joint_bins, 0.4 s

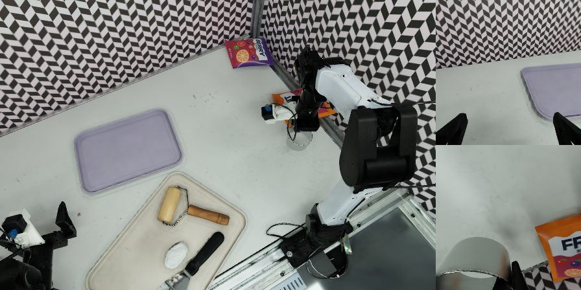R joints -24 94 69 -64 -1 -83, 272 -419 85, 1 0 -100, 86 -51 1, 5. L joints 3 90 13 69 16 3, 368 282 112, 96 -22 -16, -22 -98 -2, 93. Camera -3 -5 804, 42 -23 -88, -48 -87 -1

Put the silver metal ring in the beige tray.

158 111 112 129 128 187 0 128 128 128 128 128 128 255
